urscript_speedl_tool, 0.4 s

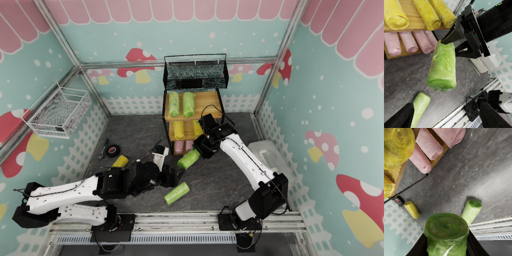R 13 670 405, -42 89 18, 64 43 -64, 40. L -84 609 288, 61 55 57, 80 -44 -42, 81. Camera 893, -1 77 64, 100 2 0

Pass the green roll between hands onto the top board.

speedl(in_tool([0.001, 0.002, 0.001, -0.02, -0.01, 0.00]), a=5) # right
rq_move(255) # right
speedl(in_tool([0.000, 0.000, 0.002, 0.00, 0.00, -0.01]), a=5) # left
rq_move(32) # left
